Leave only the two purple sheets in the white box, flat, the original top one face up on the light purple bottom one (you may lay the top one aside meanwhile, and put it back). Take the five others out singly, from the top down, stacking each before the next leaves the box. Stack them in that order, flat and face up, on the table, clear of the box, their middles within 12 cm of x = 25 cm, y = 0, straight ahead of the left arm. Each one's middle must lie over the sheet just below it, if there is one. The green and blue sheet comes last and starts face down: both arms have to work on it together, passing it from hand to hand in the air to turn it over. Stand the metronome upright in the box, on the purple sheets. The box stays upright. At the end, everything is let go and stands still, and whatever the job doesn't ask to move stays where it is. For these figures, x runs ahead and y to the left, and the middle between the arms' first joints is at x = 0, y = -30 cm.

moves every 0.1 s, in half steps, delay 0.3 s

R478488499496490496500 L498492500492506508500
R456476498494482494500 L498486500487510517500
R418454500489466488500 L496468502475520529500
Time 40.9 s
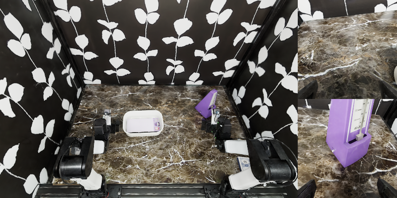C551 R596706382509547588599489496093 L438707379498544590599510497092

R392430505487454485500 L494448506472526539500
R374428502481444481500 L492446496462534546500
R370444492475440477500 L493464478452540550500
R371466482469436473492 L494484454444544551500
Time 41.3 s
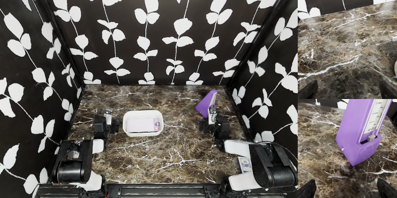C551 R585701382499550587598485510093 L438703380498551586598520490092

R373478476465434472492 L497490440440548549500
R375484476465434472489 L499486424440552545500
R375492476465432472493 L498478416444556543500
R375502472465430470489 L500472400446560536500
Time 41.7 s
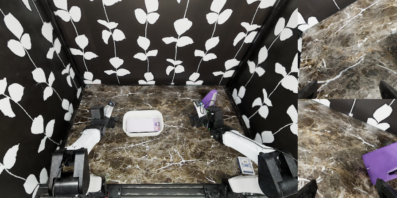C551 R564689383478558579588477541085 L436696379498567574586539467092

R377502469465430470492 L503468388445562532500
R377498469465430472489 L506462376447562528500
R378496467465428472493 L510458367447564524500
R382496465465428472490 L512456357449564518479
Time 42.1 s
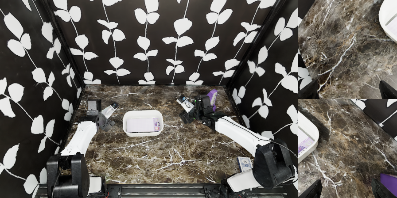C551 R542684383462571560565475571071 L435691369499583556565542437092

R384498461465428472493 L513452349451564514479
R394500457465430472490 L515452349452560510474
R404504452465432472494 L517452351454558506484
R436510449467446473494 L516460375462546504485
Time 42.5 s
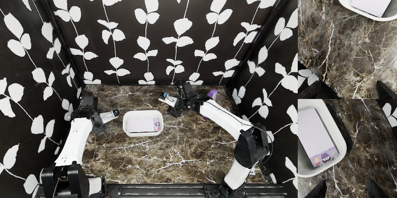C551 R520680383455582536534478591058 L435684353501593536538533414072

R462516446469458477500 L513468397468536499493
R496524444471474481500 L511480427478524497500
R510522454477484485500 L510484452486514497500
R516522461481490489500 L509488468492508496500
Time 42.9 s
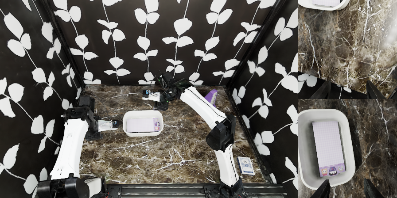C551 R503677383456588517505483598050 L436678338502598519515519403051

R509516472486494493500 L507486476496504496500
R501512480490494496500 L507486480
R499510486492496498500 L507486482
R497510488492496498500 L507488486
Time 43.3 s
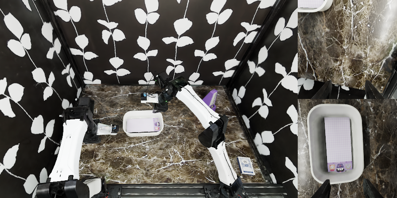C551 R505678379460591510500489599050 L436677334503599514510514401051

R498508492 L506492490
R498504496 L504498496
R500502496
hold
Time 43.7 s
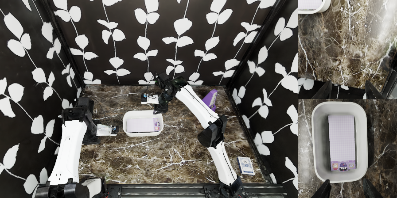C551 R505679378460592506498493600050 L437675332504599514509513401051

hold
hold
R496520500500500496506
R496544498496498492506
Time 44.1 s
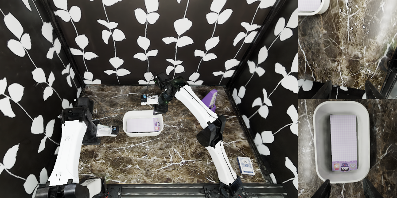C551 R505680377461592505498494600050 L437675332505599513509513401051

R494574498493498486515
R492592500493498484512
R492602506493498482507
R496576510497500486500
R499564512499500486511
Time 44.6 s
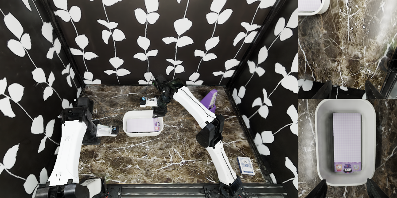C551 R504687375464593500496499600067 L437675332505599513509513401051

R502554510499500488510
R500556508499500488506
R500554508499500488500
R502546508499500488500
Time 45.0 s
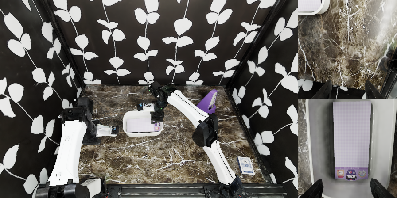C551 R503698374470595495494503600077 L437675332505599513509513401051

R502536508502500490500
R504528510502500492500
R504522508502500492500
R504522508502502492500
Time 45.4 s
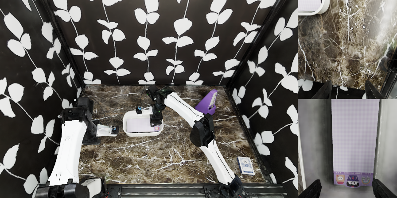C551 R502705374474596492494506600078 L437676332505599513509513401051

R506524506502500492500
R508526502500500490500
R508522502500502492500
R508520504500502492500
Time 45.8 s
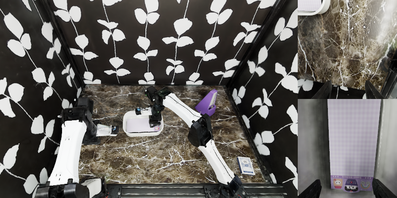C551 R501708375475597493494506600078 L437675332505599513509513401051

R508514504502502494500
R510510504502502494500
R510510504502502494500
R508510504502502494500
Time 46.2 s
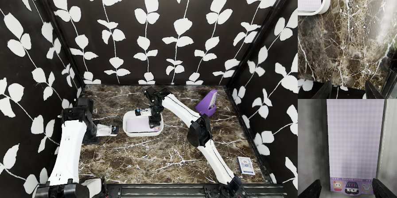C551 R501709375476597492493507600078 L437675332505599513509513401051

R508508504
R506506502
R504506500
hold
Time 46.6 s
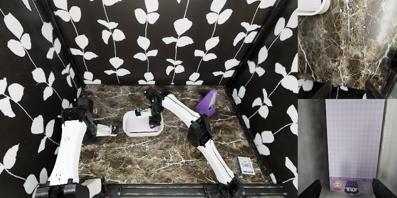C551 R502710375478597493494506600078 L437675332505599513509513401051

hold
R498498502
hold
hold
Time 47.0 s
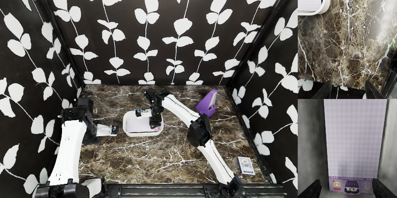C551 R503711375479598493494506600078 L437675332505599513509513401051

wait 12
R498504500504500500510
R498510500510500502510
R500524498508502500506
R498514502510500502500
R491492514514500507500
R495492512512500505500
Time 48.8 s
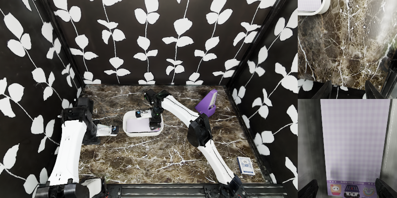C551 R504717373482598491494508599087 L437675332505599513509513401051

R498498508508500504500
R500502506508500502500
R502502504
R502506504
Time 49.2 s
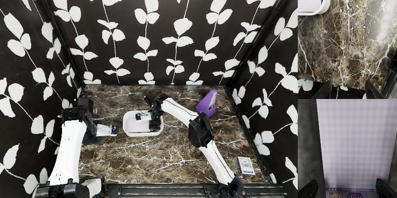C551 R502718374479598494494504600088 L437675332505599513509513401051

R502512504
R502514502
R504514500
R506514500
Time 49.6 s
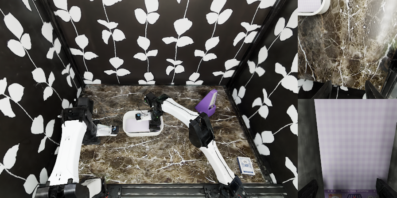C551 R502718375478598496494503600088 L437675332505599513509513401051

R506514498
R506514498
R506512498
R508512498
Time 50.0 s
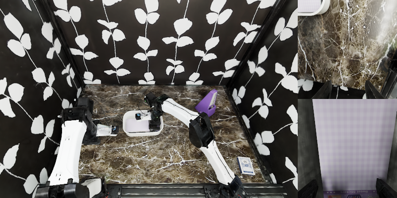C551 R502719375477597497494502600088 L437675332505599513509513401051

R508512496
R508512496
R508512496
R508512496
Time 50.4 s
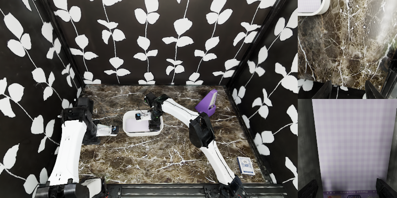C551 R501719376477597497494501600088 L437675332505599513509513401051

R508510496498500496495
R508510496498500496495
R508510492498500496492
R507510488496500496494
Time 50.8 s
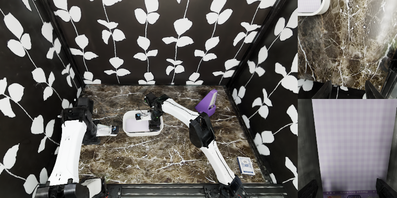C551 R501719376477597498494501600086 L437675332505599513509513401051

R507508486
R507508486496500496500
R507508486494500496500
R507508486494500496500
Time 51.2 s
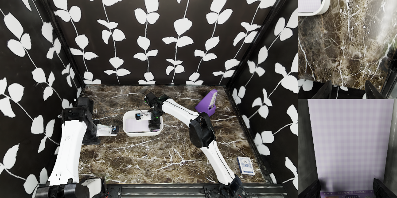C551 R501719376477597499494499600078 L437675332505599513509513401051

R507508488494500496500
R507508488494500496500
R507508488494500496500
R507508488494500496500
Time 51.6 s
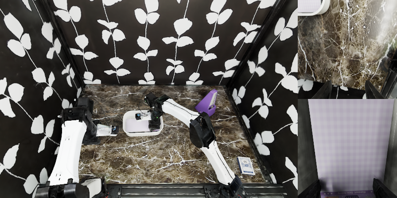C551 R501719376477597500494499600078 L437675332505599513509513401051

R508508490496500496506
R508508494496500496506
R508510494500500496500
R508512496504500496500
R508512496506500496500
R506512498508502496500
R506512498506502496500
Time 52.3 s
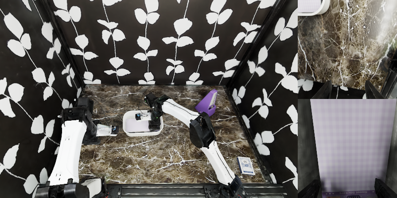C551 R501719376477597500494498600083 L437675332505599513509513401051

R506510500
R506508500500502498494
R508508498498502496494
R508508496
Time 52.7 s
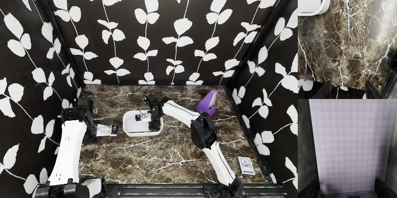C551 R501719376477597504494494600084 L437675332505599513509513401051

R508508498
R508508498
R508508498
R508508498
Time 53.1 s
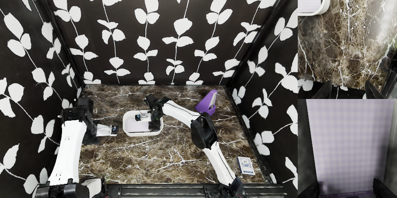C551 R501719376477597505494494600079 L437675332505599513509513401051

R508508498
R508508498
R508508498
R508508494494502496494
R508506490492502496494
R507504488484502497492
R508502490474502497495
R506500490468500497494
R505500486462500498500
R509502484470500497500
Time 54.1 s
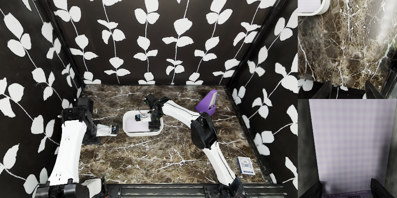C551 R501719375478598501494498600069 L437675332505599513509513401051

R511504481478500499500
R513506479484498499500
R511506481488498499500
R511506483488498499500
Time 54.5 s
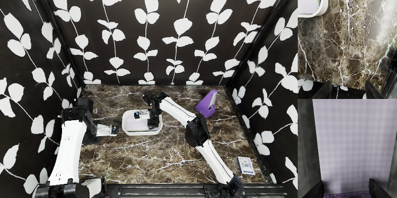C551 R500718376478597491495508600066 L437675332505599513509513401051

R511508483488498497500
R511508483490498496500
R510508490492500496500
R506508494
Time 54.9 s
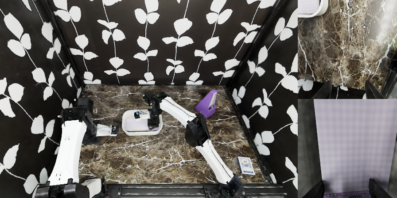C551 R500718375478597489494510599066 L437675332505599513509513401051

R506508494
R504508496
R504508498
R504508498
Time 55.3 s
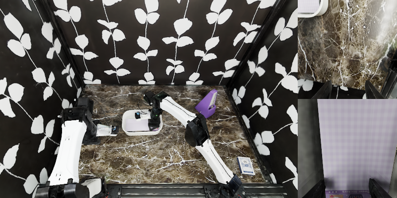C551 R501718374478597486494513599066 L437675332505599513509513401051

R504510498506500498500
R504512498514500499500
R504514500518500499504
R504514506522502497500
R502514510522502495500
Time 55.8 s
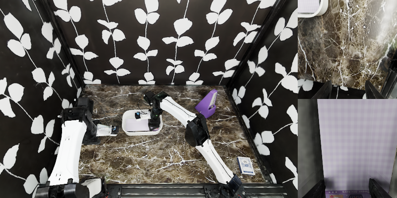C551 R501718374477597488494511599066 L437675332505599513509513401051

R503514512522502495500
R501512512518504495494
R502512510512502495494
R502510506510502494500
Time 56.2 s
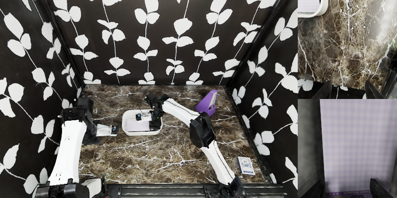C551 R502718373475597494493505600069 L437675332505599513509513401051

R504508504506502494500
R504508504506502494500
R502508504506502494500
R502508504506502496500
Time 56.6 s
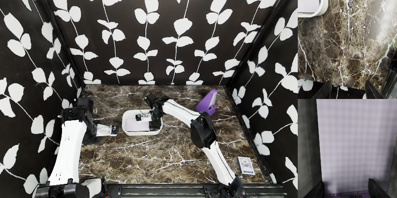C551 R502719374476597497493502600064 L437675332505599513509513401051

R502508504506502496500
R502508504506502496500
R504508504506502494500
R504508502502502494491
R504506500496502494491
R504506496494502494484
R502508494494502496488
R500508490494502496483
R500508492496502496489
R500508494498502496484
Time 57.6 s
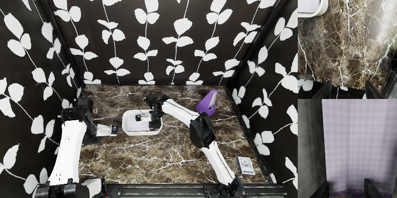C551 R502718372477597493493506600046 L437675332505599513509513401051

R500506496502504498489
R502504498506504498484
R502502500510504498488
R500500500514502497485
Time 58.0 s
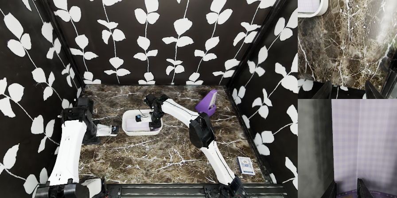C551 R502718370478597488493510599027 L437675332505599513509513401051

R500500502518502497490
R500496502522502495485
R500494504526502495488
R500492506524502495492
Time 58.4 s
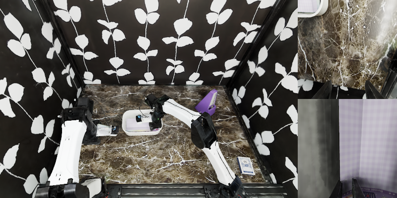C551 R502716369476597491493508599012 L437675332505599513509513401051

R500490508522504495494
R500464510518504495494
R498436510518502497494
R499420512522502497495
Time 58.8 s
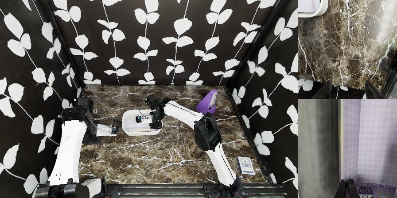C551 R502715369476597499493499600006 L437675332505599513509513401051

R499408514526502501500
R495414516526502505500
R491418518524502507500
R487422521525502511500
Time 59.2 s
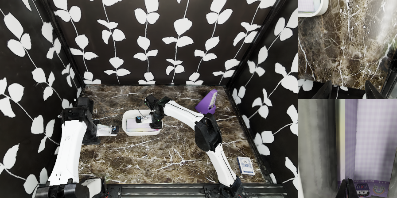C551 R503714368481598501493498600003 L437675332505599513509513401051

R485424525525502511498
R483424523523502513498
R483424523523502513498
R483428523523502513498
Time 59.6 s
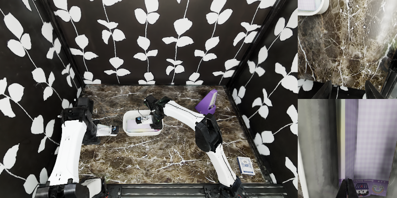C551 R504713368483598501493497600003 L437675332505599513509513401051

R483438521519502513498
R483458519513502511498
R485482513506500508498
R488498509
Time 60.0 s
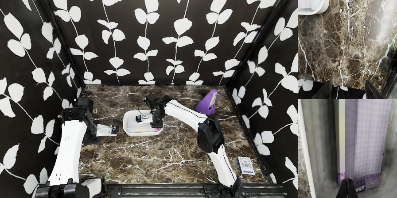C551 R505705369482598508494490599003 L437675332505599513509513401051

R492506504
R494506502
R496506500
R498508498
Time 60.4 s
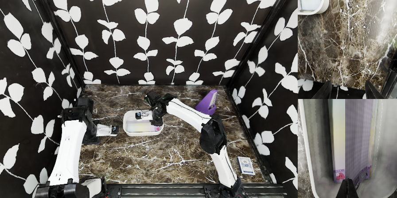C551 R503702370479597512494487599003 L437675332505599513509513401051

R498510498
R500510498
R500510498
R500510496
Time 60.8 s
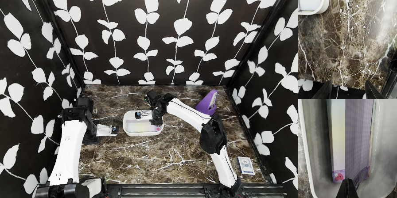C551 R503702371478597512495486599003 L437675332505599513509513401051

R500510496
R500510498
R500508498
R500506498
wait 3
R502474500502500502498
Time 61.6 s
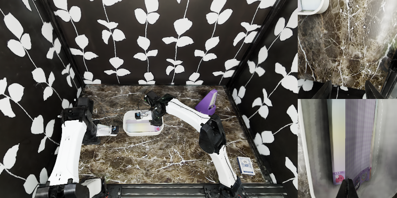C551 R502703371478597511494487599003 L437675332505599513509513401051

R502450500
R502422502504500506498
R504406500506502506498
R512406495504502504498
